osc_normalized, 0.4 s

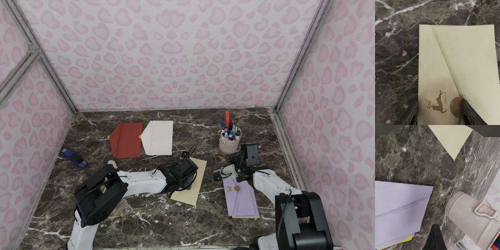R 349 -259 74, 57 16 -80, 74 31 59, 0. L 326 -44 15, 52 -18 -84, -30 -95 2, 55. Camera -106 -57 917, 63 -1 -78, -2 -100 0

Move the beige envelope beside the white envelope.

[0.000, 0.000, 0.000, 0.000, 0.000, 0.000, 1.00, 0.000, -0.003, 0.099, 0.006, 0.010, -0.004, -0.16]
